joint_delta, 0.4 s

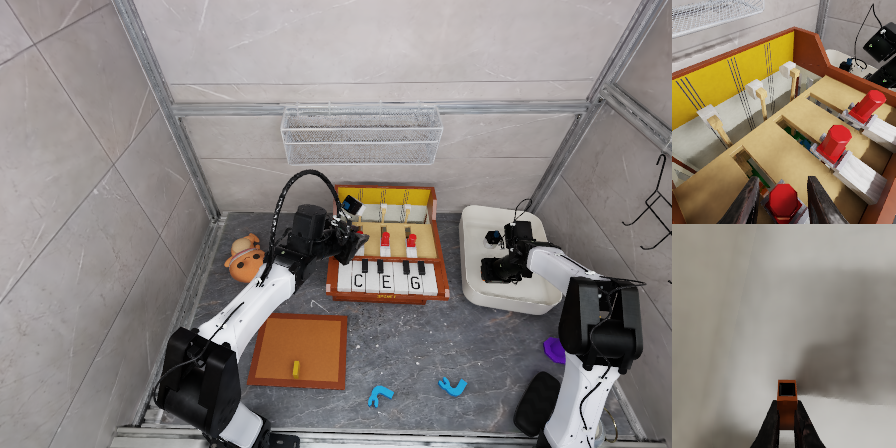R joints -2 122 88 -36 -8 -7, 484 -298 34, 35 13 -93, 12 -99 -9, 11. L joints -18 88 71 -9 23 12, 423 92 271, 65 -64 -40, -70 -71 -1, 35. Camera -102 92 877, 67 7 -73, 8 -100 -2

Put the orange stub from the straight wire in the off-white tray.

R500500504493500500524 L500500500500501500465
